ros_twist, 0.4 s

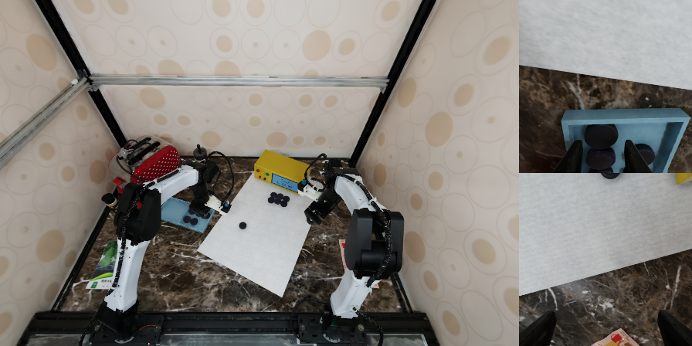R 350 -304 107, 12 12 -99, 72 -69 0, 93. L 398 134 33, -6 1 -100, -95 29 6, 36. Camera -115 -70 845, 67 -2 -74, -1 -100 2

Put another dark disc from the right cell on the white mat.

right_twist: {linear: {x: 0.000, y: 0.000, z: 0.000}, angular: {x: 0.00, y: 0.00, z: 0.00}}
right_gripper: {position: 0.094}
left_twist: {linear: {x: 0.000, y: 0.000, z: -0.016}, angular: {x: 0.00, y: -0.02, z: 0.00}}
left_gripper: {position: 0.037}
